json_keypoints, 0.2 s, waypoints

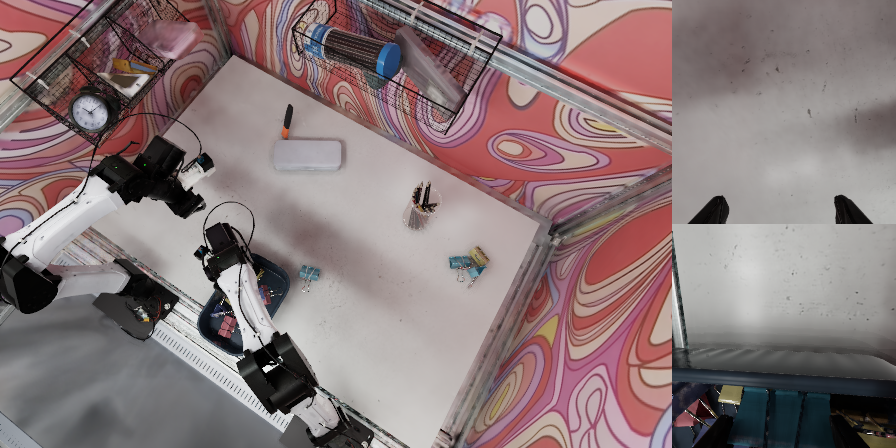R 147 78 63, -18 17 -97, 98 1 -19, 50. L 265 279 137, 27 -8 -96, -26 -97 1, 56. Camera 156 -215 1037, 26 16 -95, 53 -85 0
{"right": {"points": [169.1, 57.8, 178.8, 112.4, 78.0, 69.2, 181.6, 78.6, 56.2]}, "left": {"points": [233.4, 288.3, 251.9, 255.6, 242.2, 137.0, 275.2, 315.5, 136.4]}}

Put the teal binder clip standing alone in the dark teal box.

{"right": {"points": [164.2, 55.7, 179.8, 100.7, 75.7, 72.0, 180.1, 77.2, 56.0]}, "left": {"points": [233.4, 287.5, 252.2, 255.9, 241.7, 137.0, 275.6, 315.7, 136.9]}}
